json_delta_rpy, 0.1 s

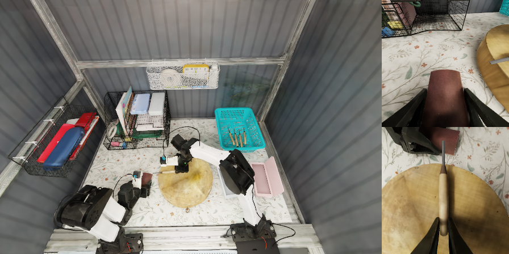R 305 33 69, -7 41 -91, 100 -1 -8, 14. L 286 228 12, 84 -21 -50, -24 -97 0, 66. Camera -100 -36 899, 65 -3 -76, -8 -100 -3

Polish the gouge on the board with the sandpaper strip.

{"right": {"grip": 0.00}, "left": {"position": {"x": 0.3, "y": 2.9, "z": 12.8}, "grip": 0.56}}
